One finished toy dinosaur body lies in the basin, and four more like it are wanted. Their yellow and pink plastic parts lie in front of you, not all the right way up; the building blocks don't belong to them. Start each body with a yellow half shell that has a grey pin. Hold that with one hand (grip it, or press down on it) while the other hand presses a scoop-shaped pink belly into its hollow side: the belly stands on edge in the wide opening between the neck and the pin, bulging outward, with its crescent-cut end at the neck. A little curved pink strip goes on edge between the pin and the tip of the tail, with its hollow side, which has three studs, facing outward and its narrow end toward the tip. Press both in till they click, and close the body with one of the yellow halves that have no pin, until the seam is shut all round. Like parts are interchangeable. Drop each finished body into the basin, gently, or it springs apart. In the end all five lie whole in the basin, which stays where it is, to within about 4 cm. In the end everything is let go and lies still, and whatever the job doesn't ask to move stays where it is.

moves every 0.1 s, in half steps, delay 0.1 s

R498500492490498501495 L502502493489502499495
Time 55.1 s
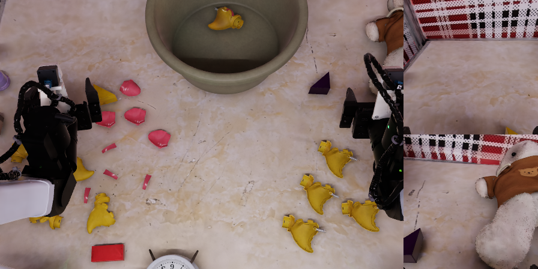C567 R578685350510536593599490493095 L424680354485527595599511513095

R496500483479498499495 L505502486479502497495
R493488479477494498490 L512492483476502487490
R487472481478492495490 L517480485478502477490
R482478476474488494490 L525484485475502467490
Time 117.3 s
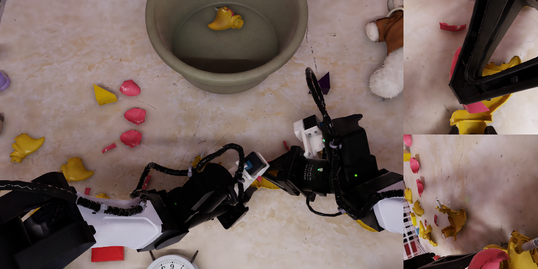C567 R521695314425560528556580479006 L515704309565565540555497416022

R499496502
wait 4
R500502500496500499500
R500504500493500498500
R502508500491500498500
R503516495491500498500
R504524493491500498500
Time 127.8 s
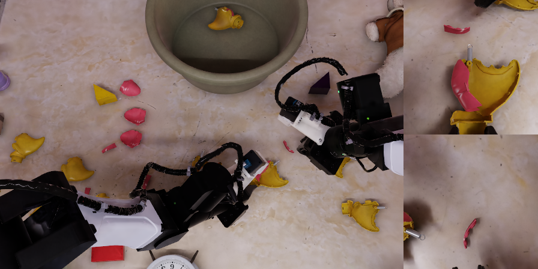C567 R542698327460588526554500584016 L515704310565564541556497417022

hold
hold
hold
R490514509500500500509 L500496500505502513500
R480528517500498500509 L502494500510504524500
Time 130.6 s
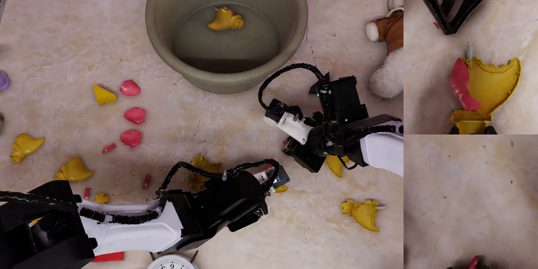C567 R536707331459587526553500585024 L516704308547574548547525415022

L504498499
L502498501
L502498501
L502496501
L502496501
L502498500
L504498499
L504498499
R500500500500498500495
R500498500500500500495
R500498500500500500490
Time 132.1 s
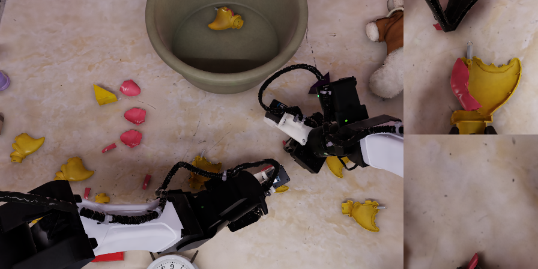C567 R536707331459587526553500585008 L516704309547574548547525415022

R500500500500500500495
R500498500
R500500500
R500500500
R500500500500500500505
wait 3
R509478485498502500500
R517456469
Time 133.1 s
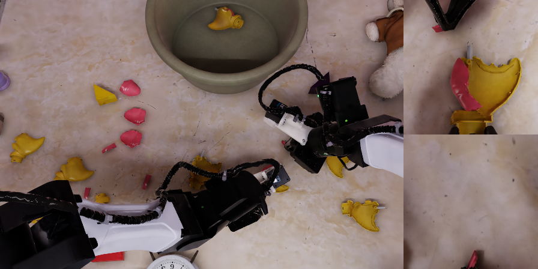C567 R536707331459588526553500585003 L516704309547574548547525415022

R530442439499514504500
R541440417502524510500
R545456402499534513500
R545466408499542513500
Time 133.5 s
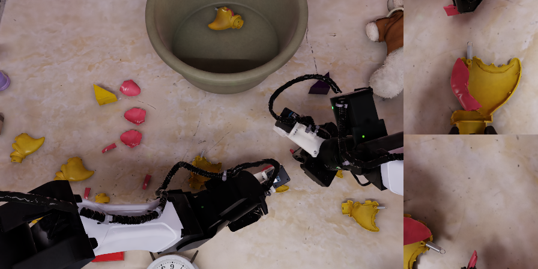C567 R540698320458586530556499583003 L516704309547574548547525415022

R539470426501550514500
R537474435503556514500
R524464455511558520500
R507454469519558526500
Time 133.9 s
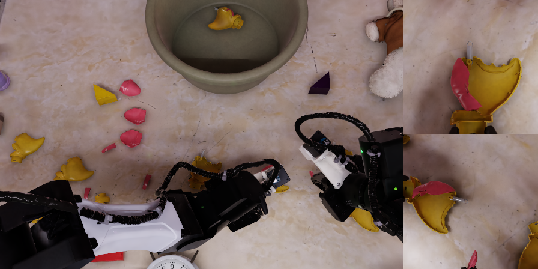C567 R545692307459580544573500568003 L516704309547574548547525415022

R473462492518544529500
R449474509511532528500
R446504540503524520500
R452520564501520512500
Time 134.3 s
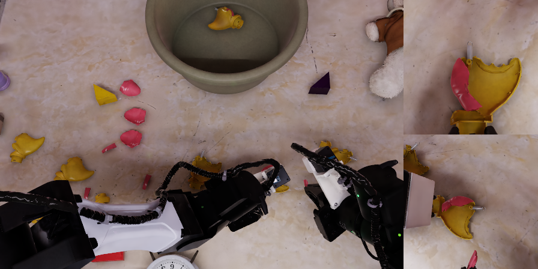C567 R539687302456571555581505559003 L516704309547574548547525415022

R470534567501518506500
R478532559505514503500
R481510546512510505500
R486500534512506505500
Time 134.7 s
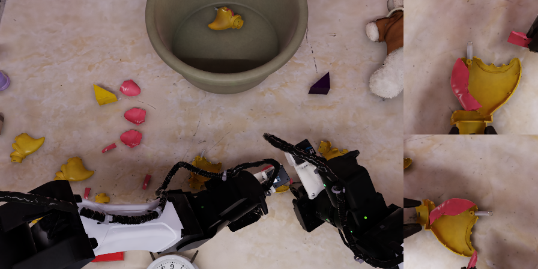C567 R535698307461577550584508553003 L516704309547574548547525415022

R492492527512506505500
R495490522509506504500
R498492517507506504500
R500494515507504502500
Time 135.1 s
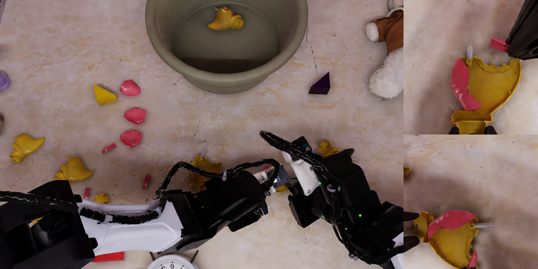C567 R534698309460576552584508553003 L516704309547574548547525415022

R500494515507504502500
R500494515507504502500
R501496512504504501500
R502496508
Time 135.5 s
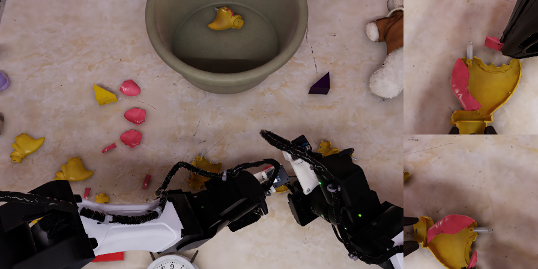C567 R534698310460574554585508553003 L516704309547574548547525415022

R501498504
hold
hold
hold
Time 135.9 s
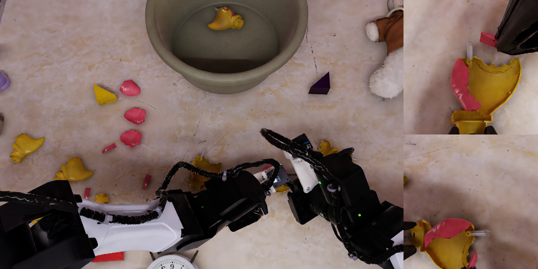C567 R534698311461574555585507552003 L516704309547574548547525415022

hold
R498504499497490503500
R497508497496480507500
R493512496494476508500
R488514493496472509500
R483510488498474507500
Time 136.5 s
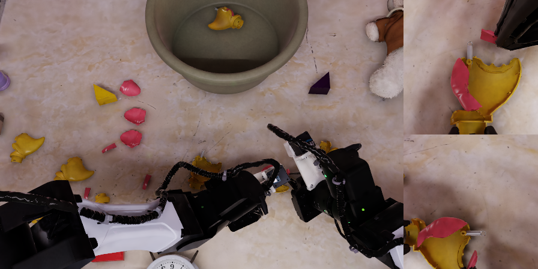C567 R535699311457574551583510554003 L516704309547574548547525415022

R485504489500478506500
R486498493501484506500
R490498494501488504500
R492500494500492502500
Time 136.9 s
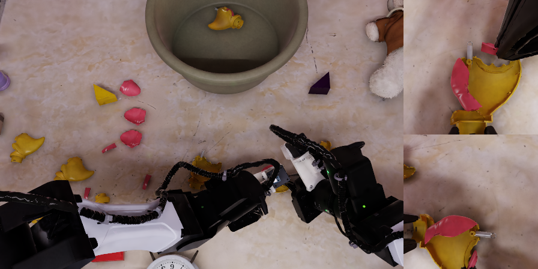C567 R533700311452574548579512560003 L516704309547574548547525415022

R494500493499494502500
R497500495
R499502496
hold
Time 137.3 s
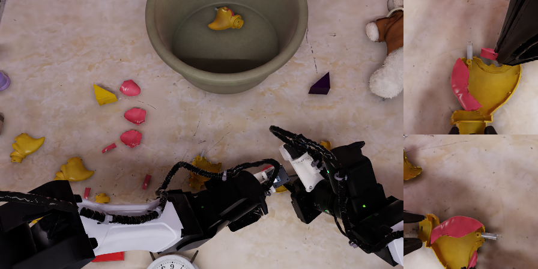C567 R533700310450573546577513562003 L516704309547574548547525415022

hold
hold
R502504500
R502506501
R500508502
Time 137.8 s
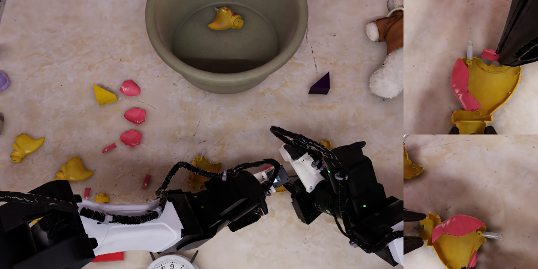C567 R533700310450573546577514563003 L516704309547574548547525415022

R499506504
R497504505
R497504505
R497506505
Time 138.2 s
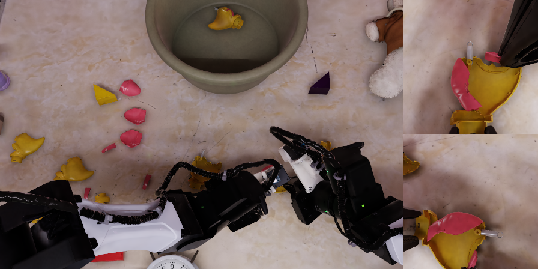C567 R533702310450574545577514562003 L516704309547574548547525415022

R495508505
R495512505
R497514503
R497512503
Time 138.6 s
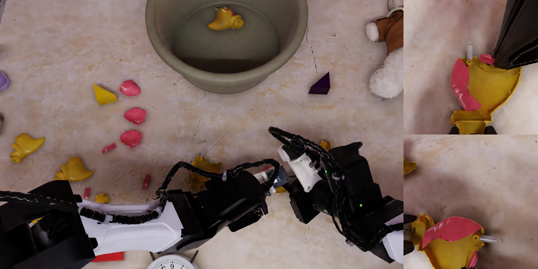C567 R532704311450573546577514563003 L516704308547574548547525415022

R497512503
R503516495498500499500
R509522487493502496500
R514526480488502493500
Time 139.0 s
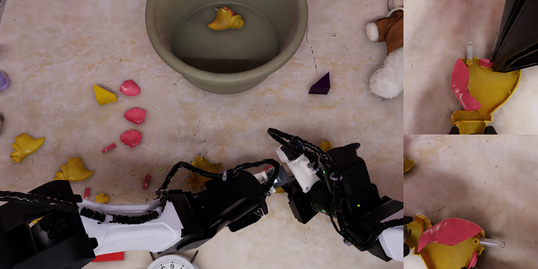C567 R532705311449573546576514563003 L516704308547574548547525415022

R518534473485502489500
R518532473485502489500
R516530475485502489500
R516530475485502489500
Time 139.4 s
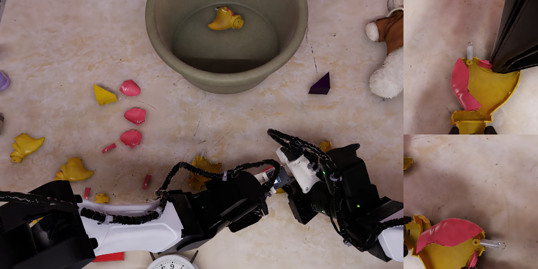C567 R532706311449573545576514563003 L517704308548574548546525415022

R516530475485502489500
R516530475485502489500
R516530475485502489500
R516528475485502491500
R517526477487502491500
R515526476487502491500
R515526476487502491500
R515526478487502491500
R517526479488504493500
R511516487492502494500
R505508495495500497500
R501504498498500499500
R500500500500500500500
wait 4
R500500500500500500514
R500500500500500500507
hold
R496496501
R496496501
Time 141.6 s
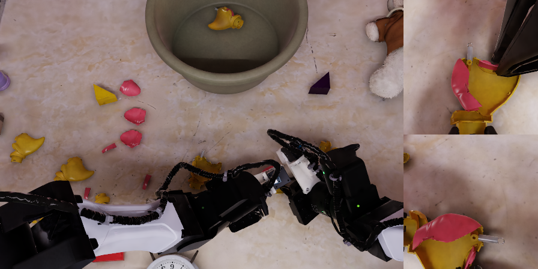C567 R533706310450574545577514562011 L517704308547574548547525415022

R498498500
R498498500
R509496479493498498500
R520494458484496494500
R528472454484494496500
R530454455487492499500
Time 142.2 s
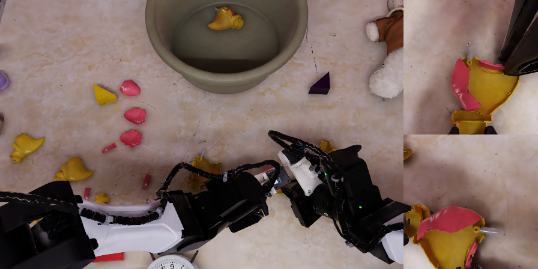C567 R534706307452577541577515562011 L517704308547574548547526415022

R534438481495492503500
R535428501498494507500
R530432513491490506500
R520436514485486506500
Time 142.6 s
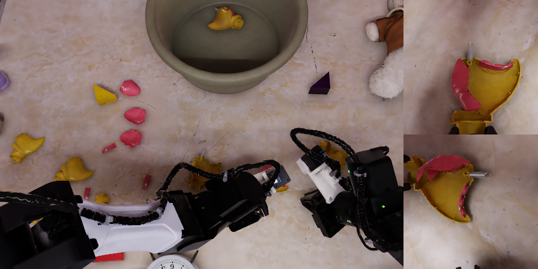C567 R543702302455582534578519560011 L516703309547574549547526416022

R514440513476484510500
R514446513471484516500
R515446517467486525500
R515444519466488535500
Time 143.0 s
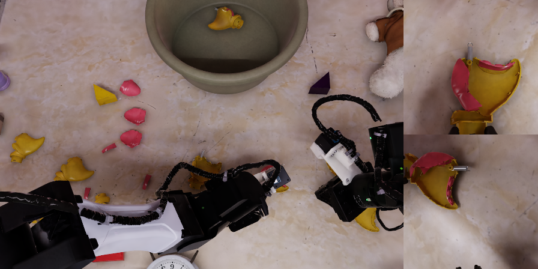C567 R549697303453587517577531556011 L516703309547574549547526416022

R516444531469496549500
R519444543472504561500
R531464550482516566500
R543480557490526566500
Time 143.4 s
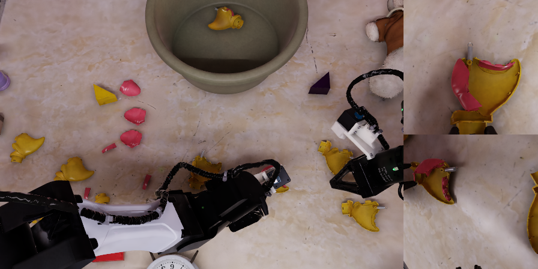C567 R555694308437578499570558542011 L516704308547574548547525415022

R535496543497524554500
R521504534502518541500
R505492528511510526500
R499482529516504515500
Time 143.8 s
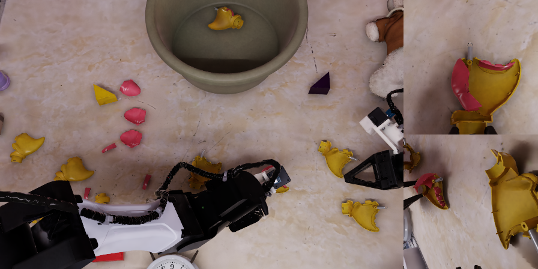C567 R562699310420560500559577524011 L517704308547574548547525415022

R499476529517504510500
R501478529516504506500
R502480526514504507500
R502480526514504505500
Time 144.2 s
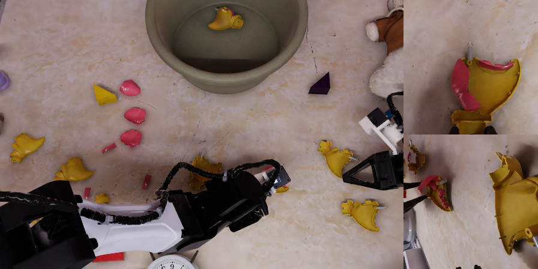C567 R561698311418558501556579525011 L517704308547574548547525415022

R504482524513502503500
R502486518509502502500
R503492512506502500500
R501494506
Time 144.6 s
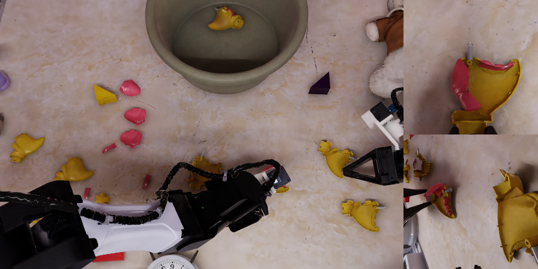C567 R562697313417556504554579528011 L517704308547574548547525415022

R501496504
R500498502
hold
hold
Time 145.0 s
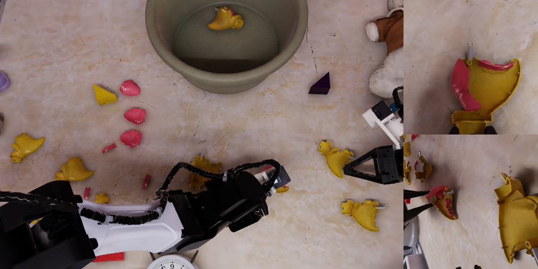C567 R562696314417555506554579528011 L516704308547574548547525415022

L500500500500500500514
L500500500500500500514
L500500500500500500509
hold
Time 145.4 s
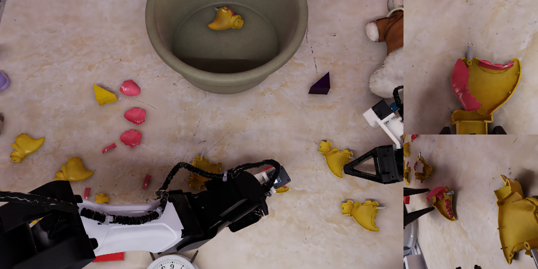C567 R562696314417556506555578529011 L516704308547574548547525415034

hold
hold
L466492486495498512500
L433484471492496525500
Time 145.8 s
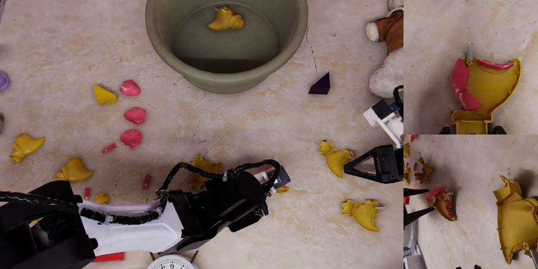C567 R562696314417556506555578529011 L516704308547574548547525415034

L403472469489492530500
L386470473487488532500
L363486479483486537500
L344500486479484540500
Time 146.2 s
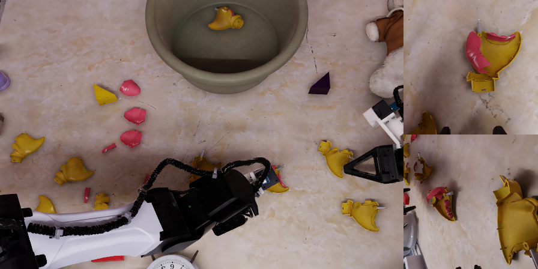C567 R562696314417556506555579529011 L506696305539580545546526415034

L330504487474482537500
L329504483471486534500
L335504482469490526500
L341506482469492522500
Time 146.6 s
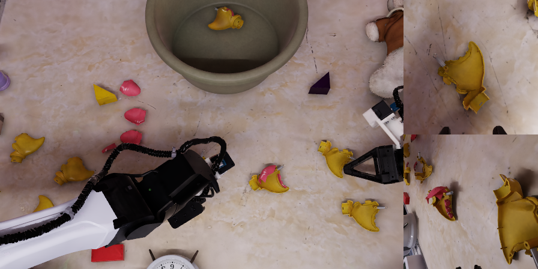C567 R562696314417556506555579529011 L483692307523588541553524419034

L353510479469494516500
L365512478468496512500
L377514477471500507500
L387514477472502503500
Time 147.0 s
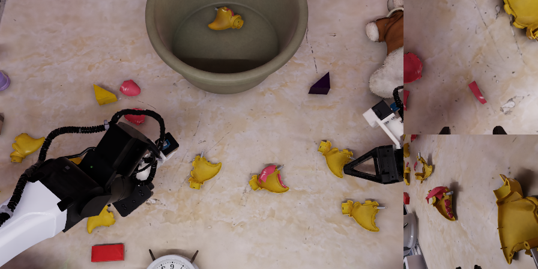C567 R562696314417556506555579529011 L459690310514593533561518423034

L397514476473504501500
L406512478474504496500
L413512481478504493500
L416508484481504490500
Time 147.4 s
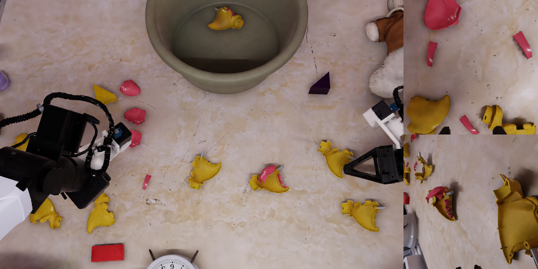C567 R562696314417556506555579529011 L440691310512596525567510427034

L419506496487504489500
L417506506491504488500
L418518510491502488500
L418530508493500489500
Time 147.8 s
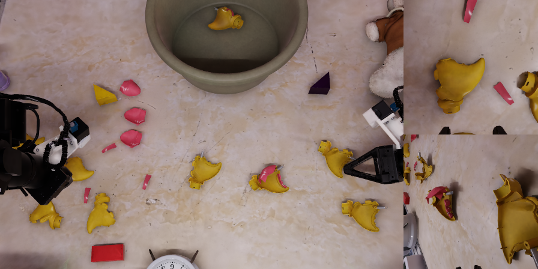C567 R562696314417556506555579529011 L423692311514597520573503432034

L454534497493504489500
L488532495496508491500
L512518497498512492500
L517514494498510492500
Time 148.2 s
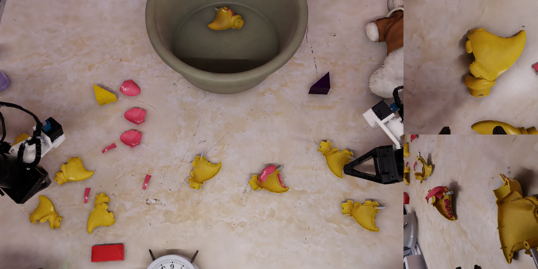C567 R562696314417556506555579529011 L413697312516597517576499435034

L516512490496508493500
L516510490496506493500
L516512488496504493500
L516512488496504493500
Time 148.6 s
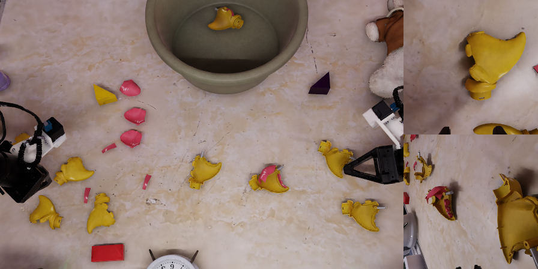C567 R562696314417556506555579529011 L413697312516597517574499433034

L514510488497504495500
L511506493
L505502497
L503502497
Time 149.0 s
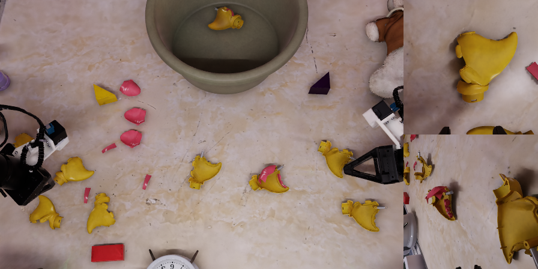C567 R562696314417556506555579529011 L414698311519597516573497432034

hold
hold
hold
hold
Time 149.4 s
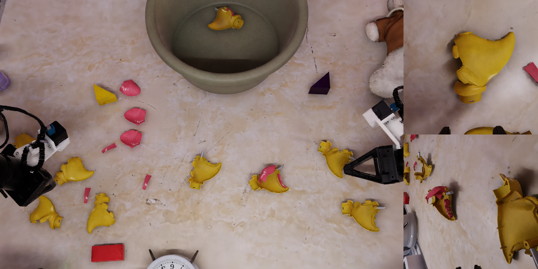C567 R562696314417556506555579529011 L415698311519597516573496432034

L501514506
L502530508498500500500
L504540509
L503538512
L500530515
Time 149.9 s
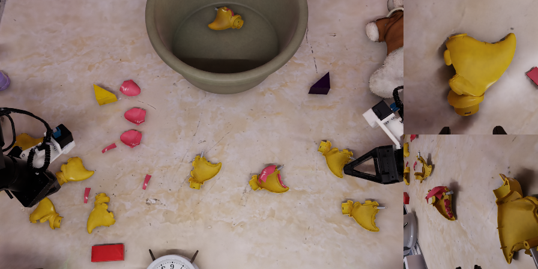C567 R562696314417556506555579529011 L416703311520597513572494431034

L498524515505496503500
L495518514505496503500
L497512511
L496506509
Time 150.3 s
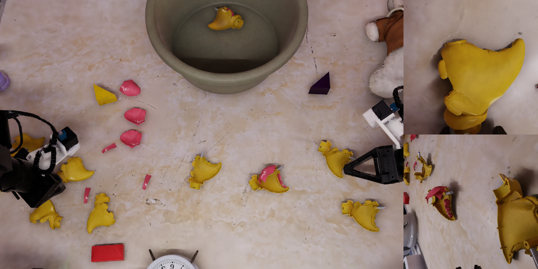C567 R562696314417556506555579529011 L417707312520597514571495430034

L496504507
L495502503
L496502501
L496502501
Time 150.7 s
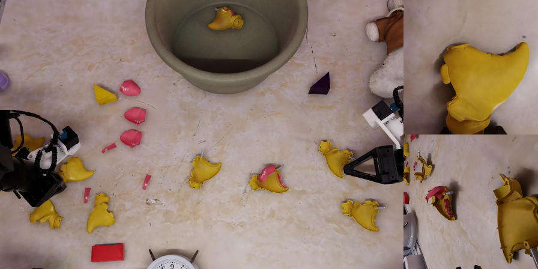C567 R562696314417556506555579529011 L417708313520597515571496430034

L496502501
L496502501
hold
hold
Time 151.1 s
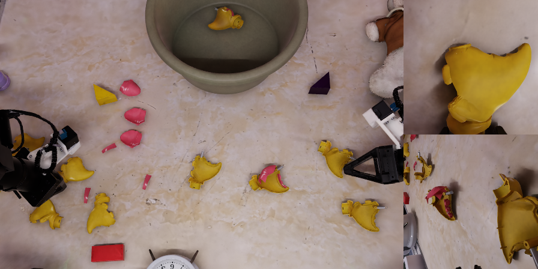C567 R562696314417556506555579529011 L417708313520597515572496431034

hold
hold
L498500500500500500495
L498500500500500500495
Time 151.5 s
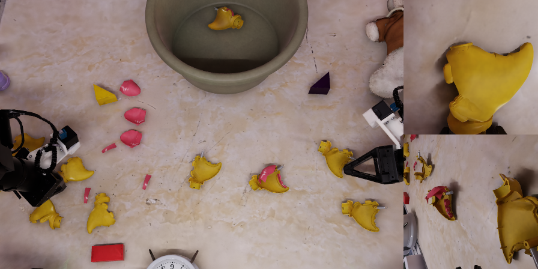C567 R562696314417556506555579529011 L417708313520597515573496431034

L498498500500500500490
L498498500500500500490
L498498500500500500490
L499498502500500500490
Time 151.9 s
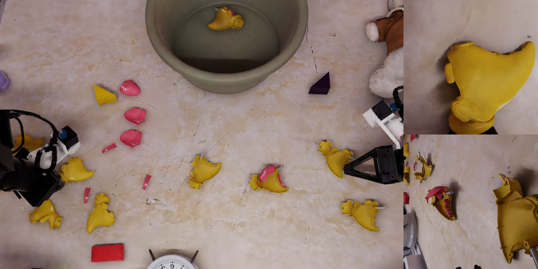C567 R562696314417556506555579529011 L417708313520597515573496431022

L499498502500502500490
L499498502502502500495
L499498504502502500495
L501498504502502500495
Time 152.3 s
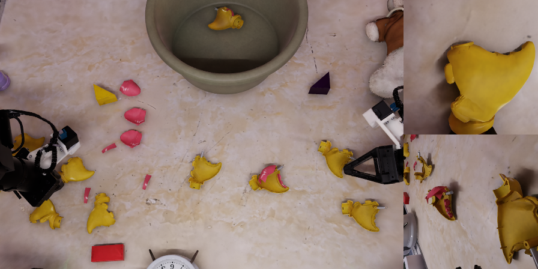C567 R562696314417556506555579529011 L417708313520597515573496431021

L501498504500502500505
hold
hold
hold
